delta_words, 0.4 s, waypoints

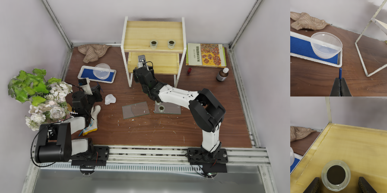R -35 774 574, -19 37 91, 98 -1 21, 58. L -281 840 495, 22 31 92, 94 -33 -12, 2. Camera 949, -2 89 46, 100 2 0

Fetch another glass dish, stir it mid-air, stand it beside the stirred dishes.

R left 5 up 4 away 9 tipaway 0 close 1 L right 0 close 2
